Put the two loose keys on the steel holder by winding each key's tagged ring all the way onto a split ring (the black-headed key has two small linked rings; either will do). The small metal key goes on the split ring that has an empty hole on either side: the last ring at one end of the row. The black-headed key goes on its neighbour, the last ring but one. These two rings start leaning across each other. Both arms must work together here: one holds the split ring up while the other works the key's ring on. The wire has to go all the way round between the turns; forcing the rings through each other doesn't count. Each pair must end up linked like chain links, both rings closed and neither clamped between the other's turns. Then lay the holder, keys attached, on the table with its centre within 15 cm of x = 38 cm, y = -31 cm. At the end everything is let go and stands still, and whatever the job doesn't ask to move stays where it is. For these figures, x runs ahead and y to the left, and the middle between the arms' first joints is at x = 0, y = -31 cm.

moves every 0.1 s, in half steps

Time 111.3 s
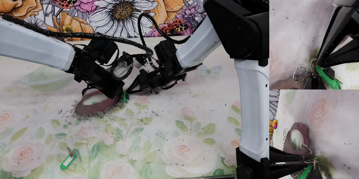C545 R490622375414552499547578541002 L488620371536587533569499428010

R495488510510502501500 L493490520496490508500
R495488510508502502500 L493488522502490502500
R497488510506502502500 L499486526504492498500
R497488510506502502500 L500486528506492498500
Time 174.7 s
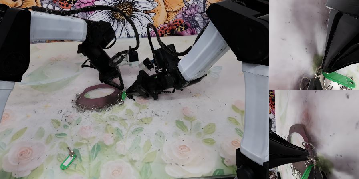C545 R490623376419555521558581513002 L488621377547588489517478404002

R500484502 L502478500
R500486504 L502480502
R498488504 L502484502
R498490504 L502486502
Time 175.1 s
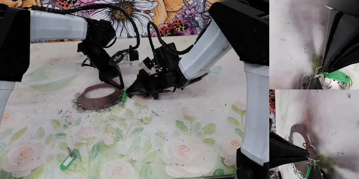C545 R491621375419555521558580513002 L489620377547588488517477404002

R498492504 L500488502
R498492504 L500488502
R498492504 L500488502
R498492504 L500488502
R498492504 L500490502
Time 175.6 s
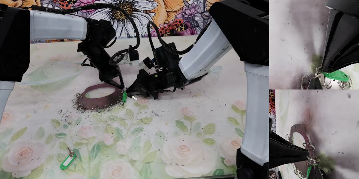C545 R491621375419555521558580513002 L489619377547587488517477404002

R498494504 L500490502
R498496504 L500492502
L500494502
hold
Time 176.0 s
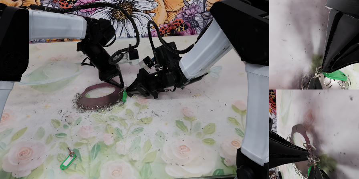C545 R490620376419554522558581513002 L489619377547587488517478404002

hold
hold
hold
hold
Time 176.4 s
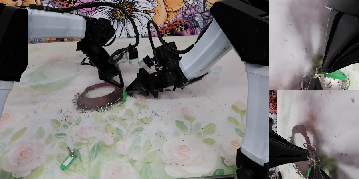C545 R490620376419554522557581514002 L489618377547587489517478404002

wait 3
R500506500 L502506498500500492500
R500510500 L502510498503498486500
R500514500 L500516496503498480500
R500516500 L502520498501496478500
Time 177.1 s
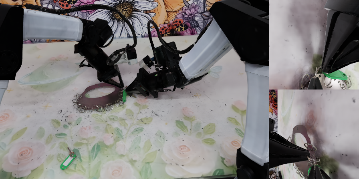C545 R490620376418554522557581514002 L488619377552585492517481403002

R500520500 L502522498499496476500
R502520500 L504524498497496476500
R502516500 L504520498500494470500
R502512498 L504516496500494466500
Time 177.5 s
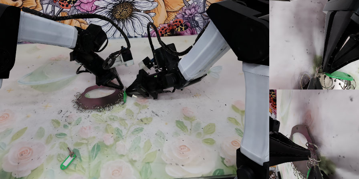C545 R490622376418554522557581514002 L488620377562579495516482403002

R502510498 L504512496500492462500
R502510500 L504510496500492460500
R502510498 L504510496500492460500
R504510498 L506510496500494460500
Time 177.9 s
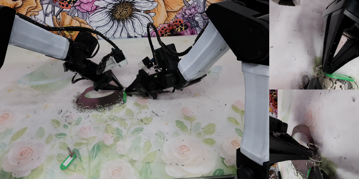C545 R490622376418553522556581515002 L488621377573568501517482403002

R504510498 L506510496500494460500
R504510498 L506510494500494460500
R504510496 L506510494500494460500
R504510496 L506508494500494460500
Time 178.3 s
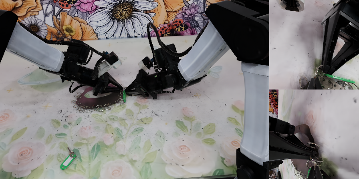C545 R490621376417552522556582516002 L488621377585552507519482404002

R504510496 L506508494498498470500
R504510496 L506508496497502478500
R506512496494502496500 L506508496497504484500
R506514494494502496500 L506510494499506488500
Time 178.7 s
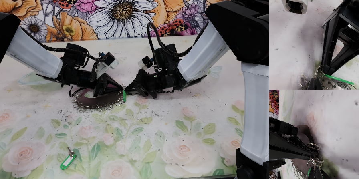C545 R489621377417552523556581517002 L488621377588546509521480404002

R506514492494502498500 L506510494499506488500
R506512492494502498500 L506510494499506490500
R504512492494500498500 L504510494498506492500
R502510494494500498500 L502506494500504496500
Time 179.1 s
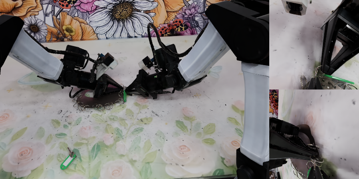C545 R490621377418552523556581516002 L488621377590542507518479404002

R502510494494500498500 L502506496
R502508494494500498500 L502506496
R502508494494500498500 L502506496
R502508494494500498500 L502506496
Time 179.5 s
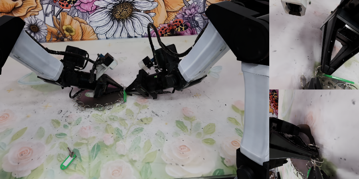C545 R490621377418552523556581516002 L488621377591541507517479404002

R502508494494500498500 L502506496
R502510494494500498500 L502506496
R502508494494500498500 L502506496
R502508494494500498500 L500506496
R502508494494500498500 L502506496
R502510494494500498500 L500506496
R502508494494500498500 L500506496
R502508494494500498500 L500506496
R502508494494500498500 L500506496
R502508494494500498500 L500506496
R502508494494500498500 L500506496
R502508494494500498500 L500504496
R504508494494500498500 L500504496506500504500
R504508494 L500502496514500509500
R506506494 L500502498521500513500
R508506496 L500500498525498517500
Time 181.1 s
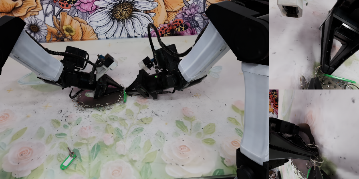C545 R490621376417552522556582516002 L488621377591541508515486402002

R508504498 L498500498527496519500
R508504498 L498498500529496522500
R506502500 L498498500521496517500
R506502502 L496500502513496515500
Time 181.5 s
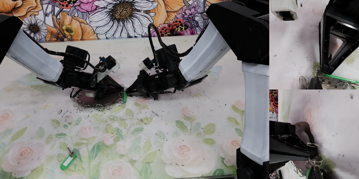C545 R490622376417552521555582515002 L489621377588545512515497401002

R506502502 L496500502507494510500
R504500504 L494500502503494510500
R502496504 L492500504502492508500
R500496504 L492500504502492508500
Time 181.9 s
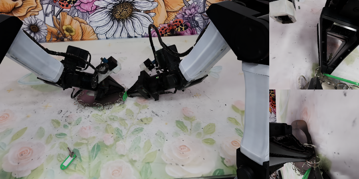C545 R491623375418554520557581513002 L489621376588546513514500401002

R500494506 L492500506500492508500
R500494506 L492500506500494506500
R500492506 L492500506
R500492506 L492500506
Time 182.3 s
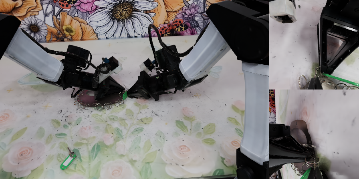C545 R491623375418554520557581513002 L489621376586548514516501401002

R500492506 L492500506
R500492506 L492500506
R500492506 L494500506
R500492506 L494500506
R500494506 L494500506
R500492506 L494500506
R500494506 L494500506
R500494506 L494500506
R500494504 L494500506
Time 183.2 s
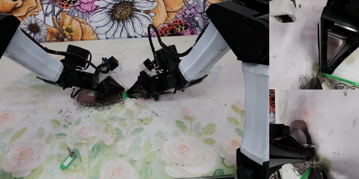C545 R491623375419554521557581513002 L489621376586549515516501401002

R500494504 L496500504
R498494502 L496500504
R498494502 L498500504
R498494500
R498494500 L498500502500498500514
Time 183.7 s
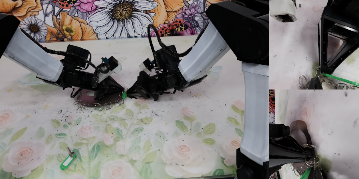C545 R491623376419554521558581514002 L489621376586549514516501401005

R500494502 L498500502500498500509
R498494498 L498498504
R498496496 L500500506
R498496496 L500500508
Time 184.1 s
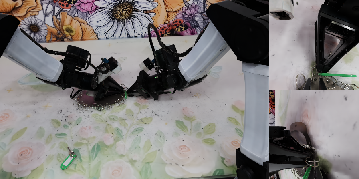C545 R491623376419554522558580514002 L489621375586549514516500401011

R498496496 L500498508
R498498496 L500500508
L500496506497498514500
R498498496 L498494504492498528500
L500492502490498540500
L500490500489500547500
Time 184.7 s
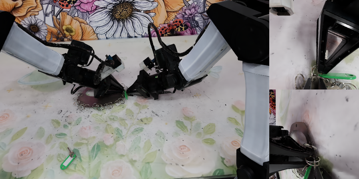C545 R491622376419554523558580515002 L489621376580559511517497401011

R500502496 L498492498489500549500
R498502496 L496494496489502551500
R498502494 L494496494487502551500
R498502494 L492498494487502553500
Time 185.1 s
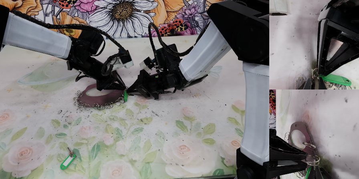C545 R491622376419554523557581515002 L491618376565575507517495401011

R498502496 L492508494485502553500
R498504496 L486526491481500557500
R498504496 L481540489477498559500
R500504498 L477542487477498561500
